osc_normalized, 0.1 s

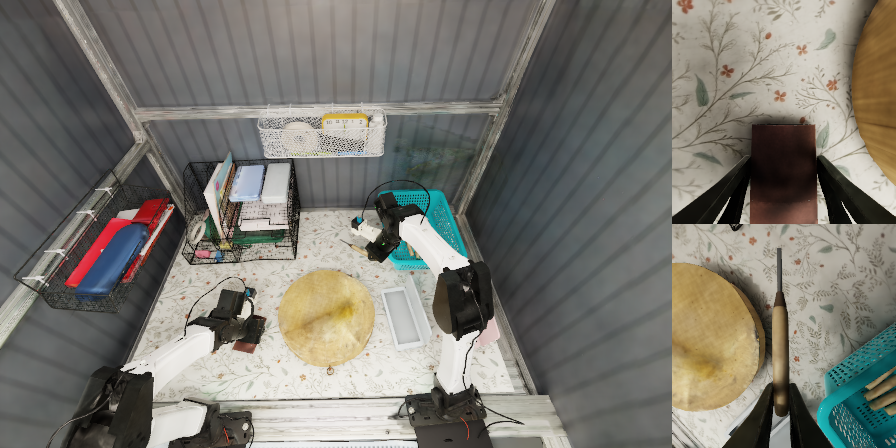R 404 -172 143, 18 28 -94, 71 -70 -7, 14. L 257 230 20, 38 -10 -92, -27 -96 0, 66. Camera -100 -36 899, 65 -3 -76, -8 -100 -3

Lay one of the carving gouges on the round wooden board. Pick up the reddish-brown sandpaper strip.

[-0.038, 0.080, -0.008, 0.004, 0.001, 0.071, 1.00, 0.036, -0.003, -0.011, 0.002, -0.007, 0.008, -0.22]
